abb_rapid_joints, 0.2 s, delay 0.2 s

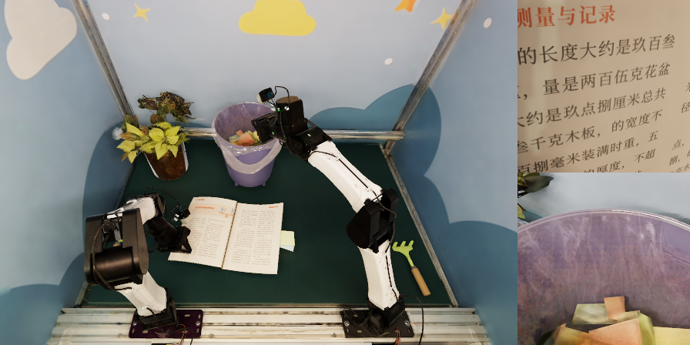R joints 34 125 130 -27 -1 0, 531 49 322, 77 52 -37, 56 -83 -1, 30. L joints 14 95 49 -58 27 23, 214 278 26, -11 -49 -87, -10 -86 50, 0. Camera -146 73 872, 64 -3 -77, -1 -100 4
T_ROB_R: MoveAbsJ [33.8,125.3,130.2,-26.6,-0.8,0.4], vmax, fine, tool0;
T_ROB_R: g_MoveTo 29.6;
T_ROB_L: MoveAbsJ [13.8,94.9,49.2,-57.6,27.2,23.2], vmax, fine, tool0;
T_ROB_L: g_MoveTo 0.0;

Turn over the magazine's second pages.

T_ROB_R: MoveAbsJ [33.0,100.9,101.4,-23.3,-1.9,-0.5], vmax, fine, tool0;
T_ROB_R: g_MoveTo 23.4;
T_ROB_L: MoveAbsJ [13.0,95.1,47.5,-53.8,28.0,22.2], vmax, fine, tool0;
